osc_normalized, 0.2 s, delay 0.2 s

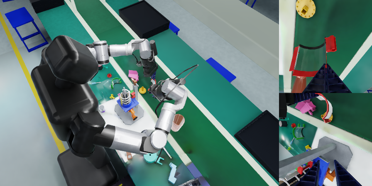R 429 -67 243, 2 60 -80, 31 -77 -56, 28. L 543 61 180, 15 -18 -97, 95 29 9, 3. Camera 26 -536 1228, 29 45 -84, 83 -55 0

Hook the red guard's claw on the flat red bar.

[0.083, 0.095, -0.046, -0.083, -0.172, 0.122, 0.48, 0.000, 0.000, 0.000, 0.000, 0.000, 0.000, 1.00]
